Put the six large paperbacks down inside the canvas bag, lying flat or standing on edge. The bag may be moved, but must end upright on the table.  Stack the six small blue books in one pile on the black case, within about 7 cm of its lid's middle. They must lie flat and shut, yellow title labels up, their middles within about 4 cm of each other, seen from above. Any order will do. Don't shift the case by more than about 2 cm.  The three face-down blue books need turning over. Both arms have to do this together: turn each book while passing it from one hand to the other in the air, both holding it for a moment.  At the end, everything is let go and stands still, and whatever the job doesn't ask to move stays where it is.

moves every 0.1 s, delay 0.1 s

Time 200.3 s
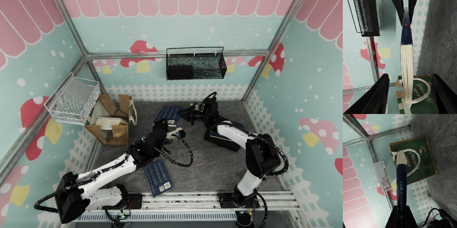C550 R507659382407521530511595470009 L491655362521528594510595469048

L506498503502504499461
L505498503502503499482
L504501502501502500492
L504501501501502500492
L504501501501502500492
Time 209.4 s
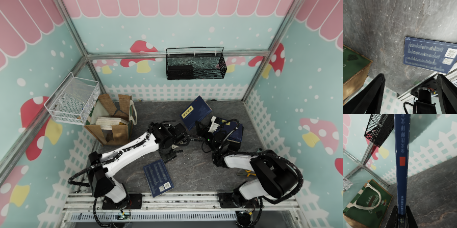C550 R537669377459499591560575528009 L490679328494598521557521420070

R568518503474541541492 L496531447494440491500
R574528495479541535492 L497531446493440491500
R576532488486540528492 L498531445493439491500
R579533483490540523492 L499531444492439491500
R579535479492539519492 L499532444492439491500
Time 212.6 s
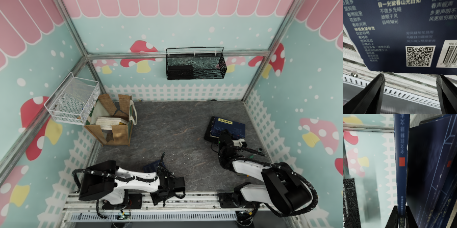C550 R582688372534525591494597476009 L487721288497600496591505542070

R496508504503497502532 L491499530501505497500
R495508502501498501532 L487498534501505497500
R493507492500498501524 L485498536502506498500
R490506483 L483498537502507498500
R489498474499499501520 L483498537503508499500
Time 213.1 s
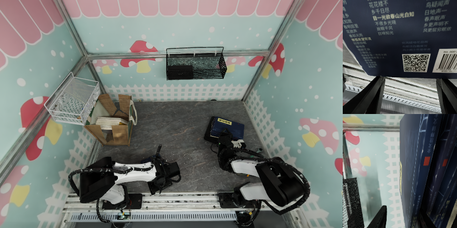C550 R581690371532522592493597479040 L483722299499600493591503542070

R490489472500500501520 L482498537503508499500
R485478481498496500511 L482498538503509499500
R480478489493491498500 L482498539503509500500
R463490512489478495500 L483498540504510500500
R447498532488466493500 L485497541504510500500
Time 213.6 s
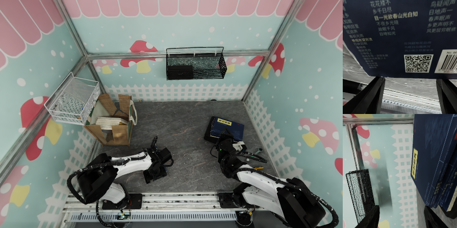C550 R575677364524517596491598485060 L475722311500600492592503539070

R432513544487456491500 L485497543504510500500
R425516547488450492500 L485497544505510500500
R415515544490446495494 L485497544505510500500
R410506541494445498494 L484497545505511500500
R407511533496445499500 L485497546505510500500
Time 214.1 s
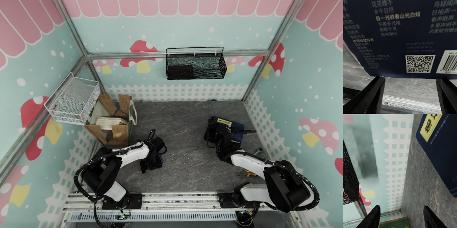C550 R553681382481531593510595471056 L469722324500600490594503533070

R409520526496447499500 L485497548506510499500
R413528517495450500500 L485497548506511499500
R416531513495453500500 L485497548506511500500
R418533508496455500500 L486497549506512500500
R419536505495456499500 L485498549506512500500
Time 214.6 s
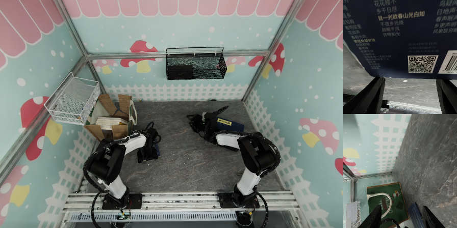C550 R523689395435536567528593476055 L463722337500599489597502526070

R420541502494456498500 L484498549506512500500
R422544500492457498500 L483498548506511500500
R448536493492468498500 L484498549506511500500
R473528485492480498500 L484498549506511500500
R492521481492488498500 L487498547506509500500
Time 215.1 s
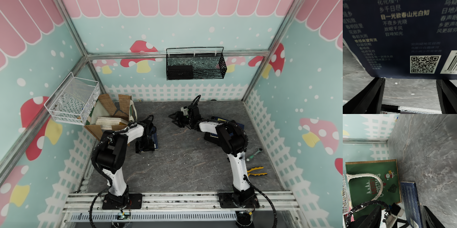C550 R495699402413538533537592490055 L457722352501599489599501516070

R496515487493493499500 L488498543506508500500
R497513491494495500500 L490498541506506501500
R497511493495496500500 L490498539505505501500
R498510495496497500500 L492498532505503501500
R499509497496498500500 L493498523505502500500
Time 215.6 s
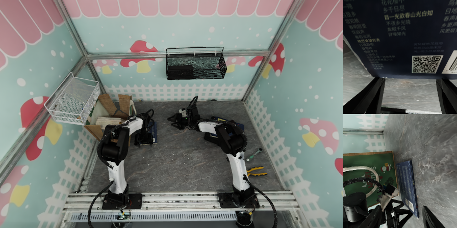C550 R494701398412540525538592489055 L454722363500599490600501509070

R500507499 L495491508505501500500
R499503500 L497484500505501500500
L503476503512502503500
R500498501 L509469508520503506500
L517466523532505510500
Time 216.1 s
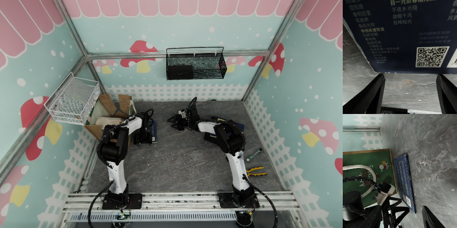C550 R494704397411541522539591487055 L453720363499600492600502507070

L525468536541506513500
L525470546546504514500
L524469554549503515500
L518476558547501512500
L514482558545500510500
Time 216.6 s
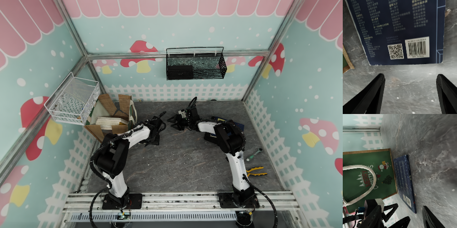C550 R494704397411541522539591487055 L463715368483594531598519497070

L504494551535499505500
L498504544526498503500
L497502535517498501500
L498496527513498500500
L500487522511498499500
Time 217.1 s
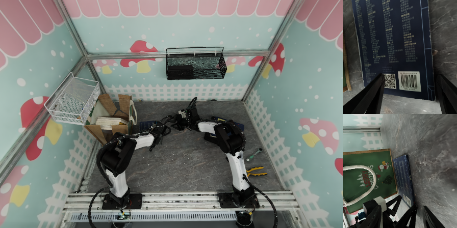C550 R494704397411541522539591487055 L465719377477581554596527501070

L499489518509499499500
L498490515508499499500
L498491515507499499500
L498492512506499499500
L500495508504499500500
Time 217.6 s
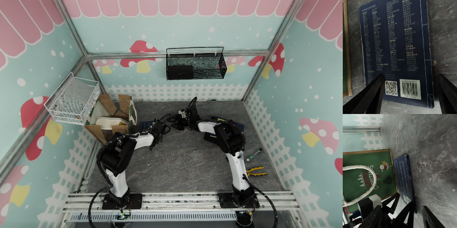C550 R494703397411541522539591487055 L465717381477578559597526503070

L501497505
L501498502
hold
hold
hold
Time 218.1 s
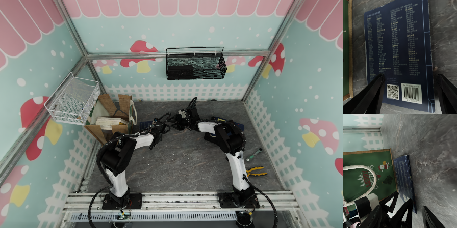C550 R494703397411541522538591487055 L465716383477576561596526505070

hold
L505504500499504503500
L509508499498508506500
L504512499498507505500
L498512499499505503500
L489507499
L482506497
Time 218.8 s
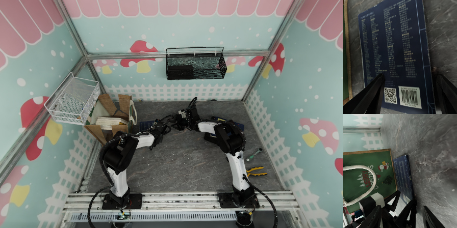C550 R494704397411541522539591487055 L465719383476576561595530499070

L476506495
L471506492497501501500
L469506491496501501500
L469506490495502502500
L470506489495502502500
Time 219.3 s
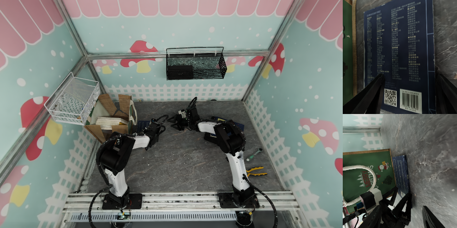C550 R494704397411541522539591487055 L458719385477573564596529500070

L471505489495502502500
L473504488496502501500
L474503489496502501500
L482503489496502501500
L482502489496500503500
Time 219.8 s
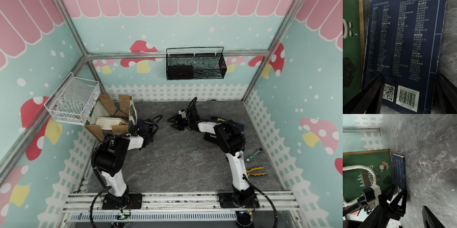C550 R494704397411541522539591487055 L451719384480574564596527498070

L482502489496498504500
L482502488496497504500
L482499488496497504500
L482495488496497504500
L482492489496496504500
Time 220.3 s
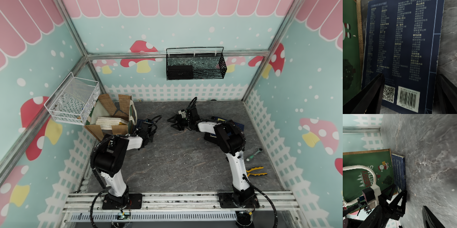C550 R494704397411541522539591487055 L451719384483575564596526495071

L482490490497496505500
R486503498501500500492 L482489492497496505500
R473507496502499500492 L482488493497495505500
R462511495503499500495 L481487494497495505500
R455515495503499501500 L481485495498495505500
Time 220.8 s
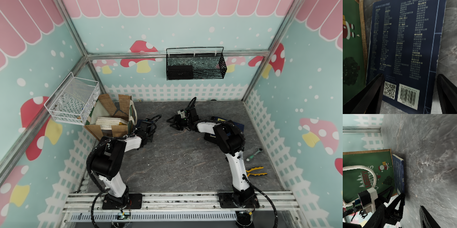C550 R491704397412541523539591488047 L451716383484576563596526493071

R455518498 L482488496498495505500
R459518502503502501500 L482491496498495505500
R464515506503502501500 L486495496498495505500
R468513508503502501500 L489496497498495505500
R471513509 L489496497499495505500
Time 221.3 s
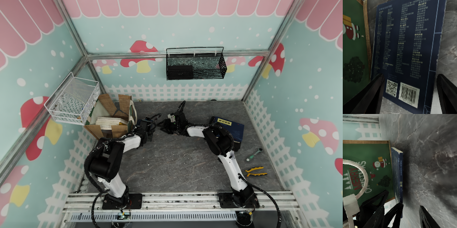C550 R474710393411540522539592492047 L450713383484576563596526493071

R473514509 L488496497499495505500
R481512507 L488497497499495505500
R489510505 L488496497499495505500
R496508504 L488496497499495505500
R498507504 L488497497499495505500
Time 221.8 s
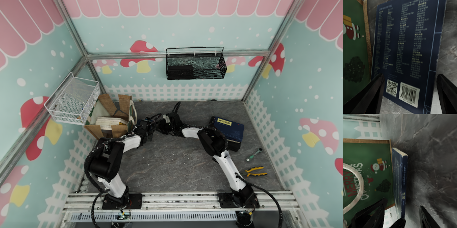C550 R467712394411539523538592493047 L450713383484576562596526493071

R498507504 L489497497500495504500
R498507504 L489498497500496504500
R498506503 L489498497500496504500
R499505501 L490498497500497504500
R500502500 L491500497499497503500
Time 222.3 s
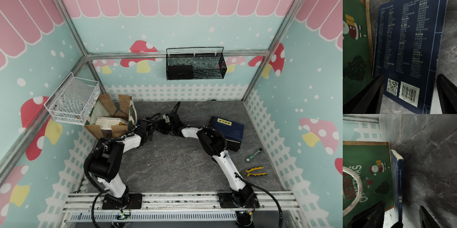C550 R466713395411539523538592493047 L450712382482576562596527495071

R500500500 L493501498499498503500
L494502498
L496502498
L496503498
L497503498
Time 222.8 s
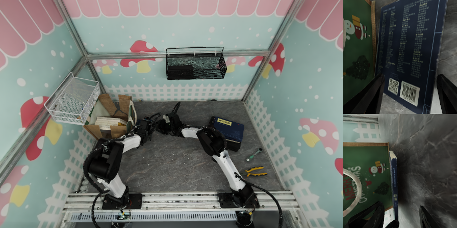C550 R466714395411539523538592493047 L449712382479575563596529497071

L497503498
L498503499
L498503499
L498503499
L498503498
L498502499
L498503499
L499503499
L500502499
L501502499
L501502499
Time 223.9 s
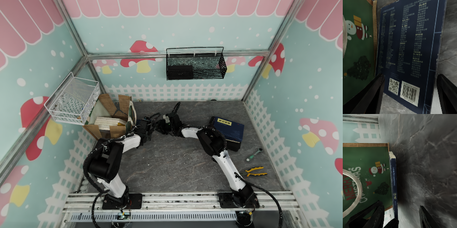C550 R466714395411539523538592493047 L448712382478575562595530497071

L501502499
L501502499
L501502499
L501502499
L501502499
L501502499
L501502499
R489500501 L500502499
R479499503499499500500 L499502499
R470500503 L499502499
R468504500497498500500 L499502499
R470509498495498499500 L499502499
R472512499495498498500 L499502499
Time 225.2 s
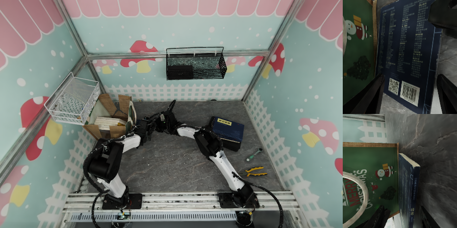C550 R456710398409536523536593496047 L448712382478575562595530497071

R483512499495499497500 L499502499
R492509497496500498500
R499507496496500498460 L502501500
R501505497498500499460 L503500501
R500501498499500500474 L504500500
